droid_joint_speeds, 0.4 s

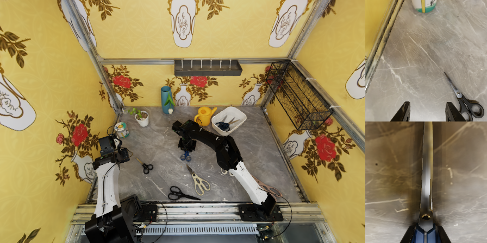R joints 45 149 134 -77 -1 59, 345 47 16, -2 -2 -100, -23 -97 2, 22. L joints 22 57 43 -42 3 4, 249 403 149, 53 17 -83, 31 -95 0, 38. Camera -126 69 888, 63 1 -77, 0 -100 -1

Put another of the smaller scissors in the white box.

[0.00, -0.20, 0.09, -0.11, 0.00, 0.00, 1.00, 0.00, 0.00, 0.00, 0.00, 0.00, 0.00, 0.56]
